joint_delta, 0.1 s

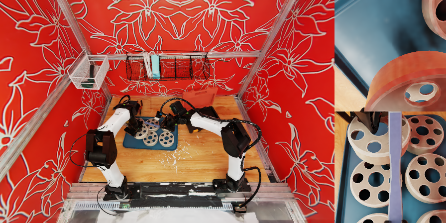R joints 40 110 83 -23 -28 -30, 337 71 136, 15 73 -67, 98 -19 2, 12. L joints -12 101 80 -69 0 -65, 315 238 101, 1 -1 -100, 80 -60 1, 41. Camera -143 45 865, 64 -2 -77, -5 -100 -2

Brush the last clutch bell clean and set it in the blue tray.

R500496483515483502488 L501500496500500500480
